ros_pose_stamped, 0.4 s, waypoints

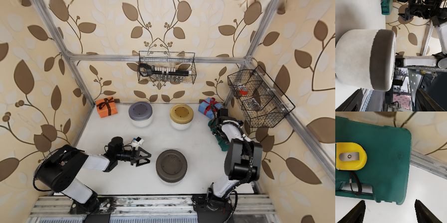R 324 -455 119, 13 -53 -84, -93 -35 7, 71. L 193 29 129, -10 -98 -15, -2 -15 99, 77. Camera -117 -52 863, 66 -3 -75, -3 -100 2
right_pose: {position: {x: 0.3243, y: -0.4546, z: 0.1186}, orientation: {x: 0.795, y: -0.536, z: 0.212, w: 0.189}}
right_gripper: {position: 0.0710}
left_pose: {position: {x: 0.1934, y: 0.0292, z: 0.1293}, orientation: {x: 0.758, y: -0.037, z: -0.032, w: 0.651}}
left_gripper: {position: 0.0767}

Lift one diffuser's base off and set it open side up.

right_pose: {position: {x: 0.2229, y: -0.3373, z: 0.1317}, orientation: {x: 0.941, y: -0.330, z: 0.073, w: -0.013}}
right_gripper: {position: 0.0420}
left_pose: {position: {x: 0.1869, y: 0.0272, z: 0.1247}, orientation: {x: 0.752, y: -0.048, z: -0.040, w: 0.656}}
left_gripper: {position: 0.0759}
